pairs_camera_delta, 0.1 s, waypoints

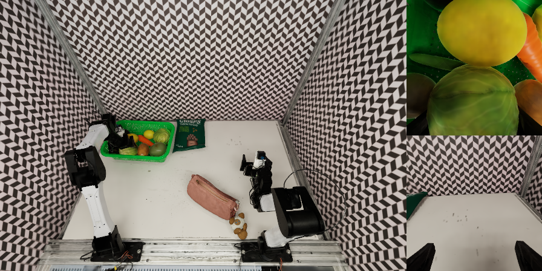R 249 108 898, 5 -66 75, 100 4 -3, 93. L -426 74 1018, 14 47 87, 95 -30 1, 87. Camera 890, -1 -64 -77

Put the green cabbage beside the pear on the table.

L: position x=+3 y=-8 z=-11 rotation rx=-0.6 ry=-0.7 rz=+0.0 grip=-5
